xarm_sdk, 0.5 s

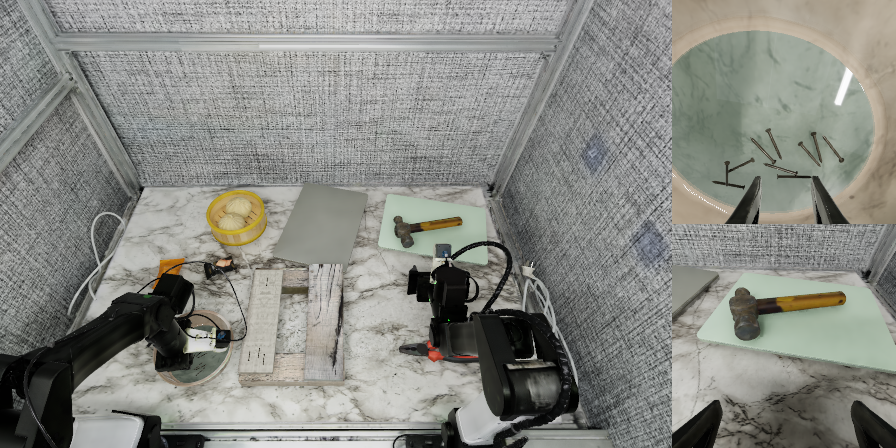R 386 -307 74, 90 -7 -42, -6 -100 5, 92. L 188 276 20, 2 0 -100, -99 -17 -2, 32. Camera -131 -64 872, 64 0 -77, 0 -100 0
right.set_servo_cartesian([385.6, -307.0, 74.2, 173.8, -64.9, 2.1])
right.set_gripper_position(850)
left.set_servo_cartesian([188.0, 276.0, 20.4, -178.8, -0.3, -80.4])
left.set_gripper_position(293)

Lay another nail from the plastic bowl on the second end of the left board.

right.set_servo_cartesian([385.6, -307.1, 74.3, 173.8, -64.9, 2.1])
left.set_servo_cartesian([185.7, 276.9, 15.7, -180.1, 0.5, -80.0])
left.set_gripper_position(292)
